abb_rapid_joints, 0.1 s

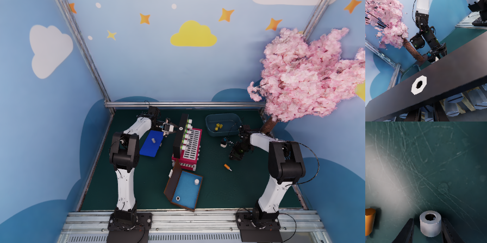R joints 2 108 65 -41 -13 -56, 345 -254 15, 10 23 -97, 85 -53 -4, 36. L joints -9 123 96 -43 83 107, 407 65 199, -12 -99 -11, -78 17 -60, 17. Camera -131 65 903, 65 -1 -76, -1 -100 1
T_ROB_R: MoveAbsJ [2.2,107.9,65.1,-40.7,-12.8,-56.1], vmax, fine, tool0;
T_ROB_R: g_MoveTo 35.8;
T_ROB_L: MoveAbsJ [-9.4,123.0,96.2,-43.1,82.7,106.7], vmax, fine, tool0;
T_ROB_L: g_MoveTo 16.6;

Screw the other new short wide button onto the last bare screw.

T_ROB_R: MoveAbsJ [-2.8,103.9,57.4,-30.0,-26.0,-60.9], vmax, fine, tool0;
T_ROB_R: g_MoveTo 36.2;
T_ROB_L: g_MoveTo 9.2;
